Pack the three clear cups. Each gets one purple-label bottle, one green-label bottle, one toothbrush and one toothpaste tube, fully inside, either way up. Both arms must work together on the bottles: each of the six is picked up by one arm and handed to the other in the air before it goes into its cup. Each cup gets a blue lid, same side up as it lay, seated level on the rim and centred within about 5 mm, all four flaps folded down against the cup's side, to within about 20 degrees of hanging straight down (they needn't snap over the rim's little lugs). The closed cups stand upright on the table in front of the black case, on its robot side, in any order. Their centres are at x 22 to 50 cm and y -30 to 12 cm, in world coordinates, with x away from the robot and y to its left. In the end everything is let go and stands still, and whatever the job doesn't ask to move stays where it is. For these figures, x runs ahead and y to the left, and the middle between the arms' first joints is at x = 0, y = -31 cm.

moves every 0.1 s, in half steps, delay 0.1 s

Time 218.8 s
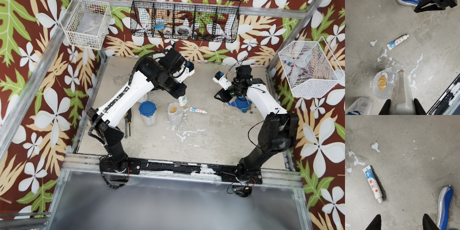C562 R566704391464587534575505566045 L510663363541588523562491422024

R614582541456536453500 L475538503503504529500
R584562527466526465500 L484530507501500518500
R560544518476518475500 L491528506499498514500
R534522503485510485500 L493526507497498514500
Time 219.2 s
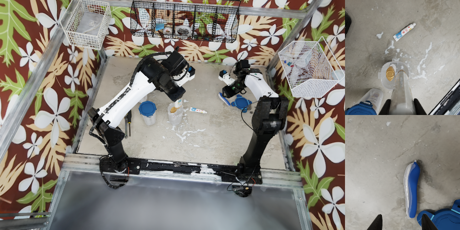C562 R580715399486596522585500553044 L507664362535590524560497420024

R517508495489504492500 L493526505498498512500
R507502493493502497500 L495526505498498512500
R505502493494500499500 L495524505498496512500
R503504494 L495524503498498510500
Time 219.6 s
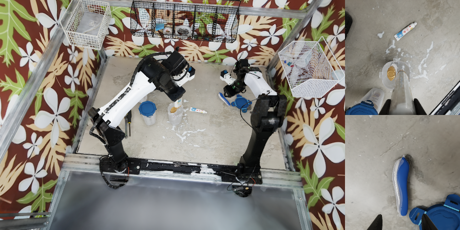C562 R582716400490597521586498552044 L507665363534591524561499421024

R501504494 L496518501497498507500
R501504496 L496510499
R503504496 L496506499
R502502498 L498506500
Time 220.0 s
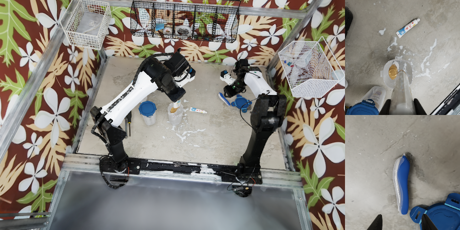C562 R582716399490598519586499552044 L507667363531592524561500421024

L498504500
hold
hold
hold
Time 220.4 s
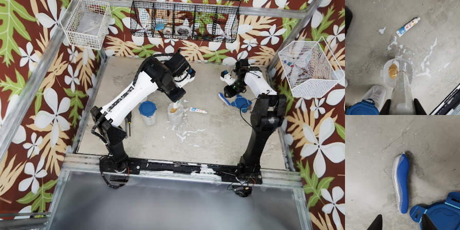C562 R583716399490598519586499551044 L507667363530592523561500421024

R497508504 L504506501500500498500
R498516508504500501500 L506510501499502496500
R498538510 L507522503499502494500
R498558508 L509522506502504490500
R498574502 L509520504502504488500
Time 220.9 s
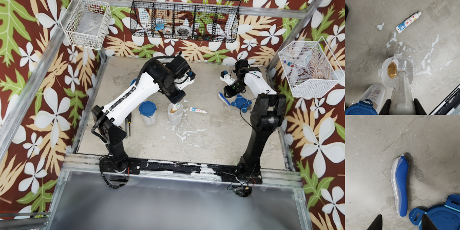C562 R583719400490598520586498551044 L506675362527594519561499421024

R498578502 L507506503507502487500
R498562502 L508488502509500485500
R497548504502500500500 L508480500509500485500
R497532504 L510476500509500487500
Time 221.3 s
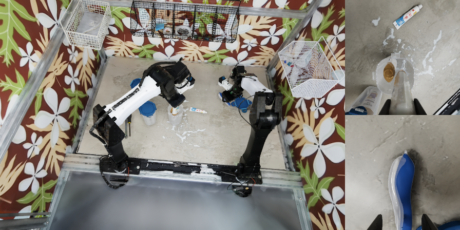C562 R583729399490598518586499551044 L507680362527594519560498420024

R498524502 L511478498507502487500
R497518495500500500495 L508480500506500489500
R497516493500500500495 L506484499506500489500
R497512493498500500491 L506488499506500489500
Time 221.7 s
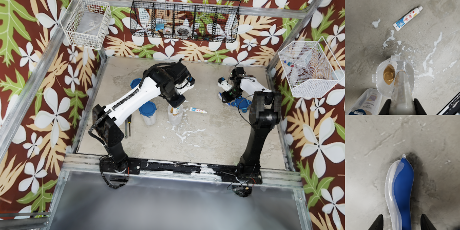C562 R583731400490598519586499551040 L507681363528594519560498420024

R497512493498500500491 L506492499506500489500
R497510493498500500491 L508494500507500487500
R497510493498500500491 L510496502509500487500
R498512491498500500491 L509500504509502485500
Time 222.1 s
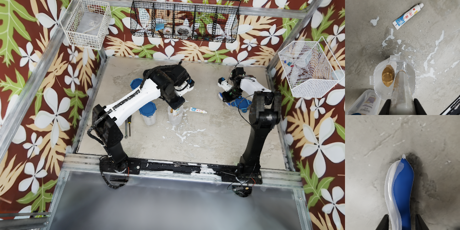C562 R583731399490598519586499551027 L507685362527594519560498420024

R498510491498500502491 L511504506509502485500
R500498492496500501491 L511514508507502485500
R500490490496500501491 L512522511505502483500
R496470489496500501495 L510530512504502480500
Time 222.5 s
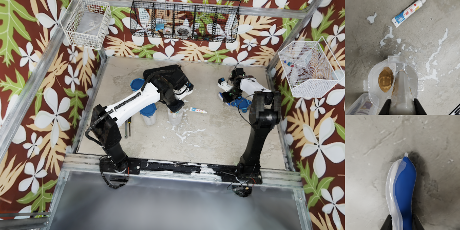C562 R583732399490598519586499551023 L506691362528594519560498420024

R494446491497498504495 L507532516504502480500
R479420492504492513495 L505524515505502483500
R466396497516486523506 L508516514507502483500
R434378485534470545500 L510502510507502485500
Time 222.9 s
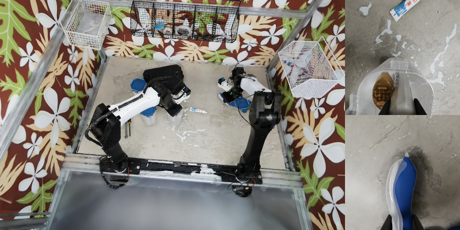C562 R581729397487598515585503553023 L505703362529594516561495421024

R410362470549458562500 L510492510507502487500
R385364443562444579500 L506490509504502491514
R366370435571434587500 L503490505503502493506
R356372431583426589500 L500492502501502494500
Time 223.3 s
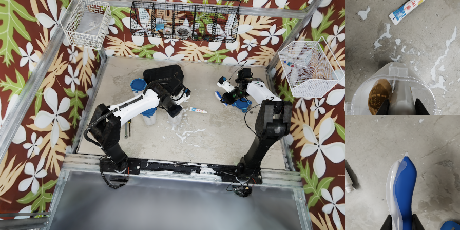C562 R569715386454584527570516570023 L507703363533593518560494420033

R356366433593424589500 L494492499
R367362438596428582500 L493486497
R381358442595432576500 L491478494498502498500
R404372457583444557500 L492458490
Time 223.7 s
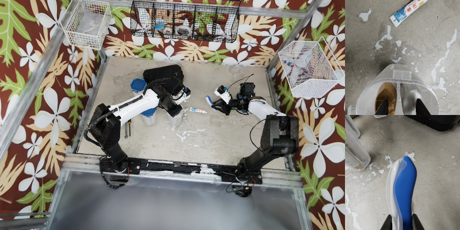C562 R551705374419549531541510591023 L506703363533593518560494420030

R429392468567456542500 L494436489496504497500
R459416482546474525500 L505410493500512492500
R478438488530484516500 L519396498503520486500
R487452491518490512500 L542398504507542475507
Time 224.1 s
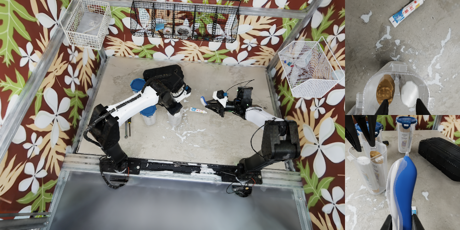C562 R544697372409530528527494596023 L507693363535592517557494418030

R490460490513492509500 L563406510511562465507
R490464490511492508500 L588418517519586455512
R490466488509492508500 L606426521526602448508
R490466488509492508500 L611430515533608445508
